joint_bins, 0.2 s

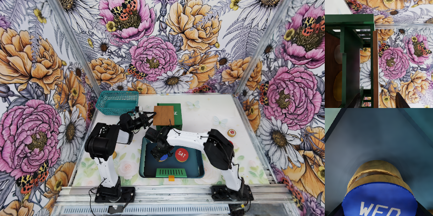R joints 60 120 91 -55 0 19, 206 60 50, 5 8 -100, 65 -76 -3, 79. L joints -9 110 40 71 53 -90, 399 102 173, 46 -89 1, -2 0 100, 42. Camera -133 47 886, 64 1 -77, -1 -100 -2

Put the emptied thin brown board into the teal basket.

128 129 129 128 128 128 187 128 128 127 128 128 126 101
